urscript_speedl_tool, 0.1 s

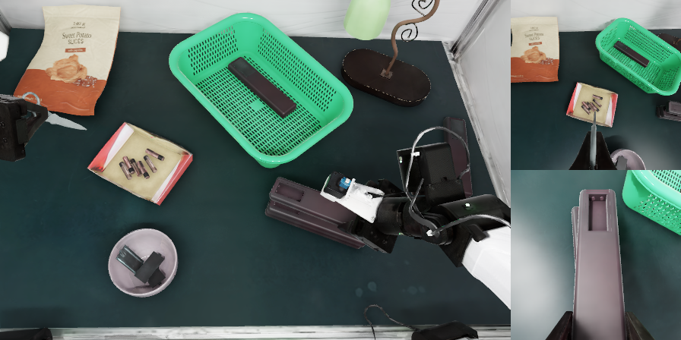R 200 628 246, -39 85 34, 42 -16 89, 47. L -266 424 299, 29 66 70, 96 -17 -23, 4. Camera 728, 4 88 47, 100 -5 0

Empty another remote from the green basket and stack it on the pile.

speedl(in_tool([-0.075, 0.029, 0.000, 0.14, 0.12, 0.17]), a=5) # right
rq_move(255) # right
speedl(in_tool([0.000, 0.000, 0.000, 0.00, 0.00, 0.00]), a=5) # left
rq_move(255) # left
